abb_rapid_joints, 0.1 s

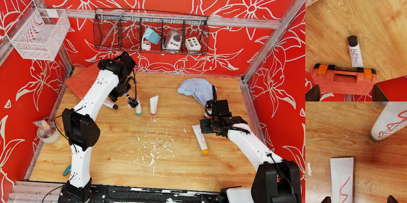R joints 11 83 55 -36 3 -1, 330 -253 90, 43 2 -90, 16 -98 5, 66. L joints -19 122 126 -85 -16 109, 423 203 179, 23 21 -95, -79 61 -5, 61. Camera -85 25 883, 56 1 -83, 5 -100 3
T_ROB_R: MoveAbsJ [11.1,83.1,54.6,-36.3,3.1,-1.1], vmax, fine, tool0;
T_ROB_R: g_MoveTo 65.8;
T_ROB_L: MoveAbsJ [-19.1,122.0,126.2,-85.2,-16.0,109.4], vmax, fine, tool0;
T_ROB_L: g_MoveTo 61.0;

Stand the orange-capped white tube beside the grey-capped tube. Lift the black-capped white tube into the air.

T_ROB_R: MoveAbsJ [12.3,88.3,62.4,-50.5,1.8,0.2], vmax, fine, tool0;
T_ROB_R: g_MoveTo 66.2;
T_ROB_L: MoveAbsJ [-13.5,124.9,125.4,-83.5,-9.0,112.2], vmax, fine, tool0;
T_ROB_L: g_MoveTo 60.2;
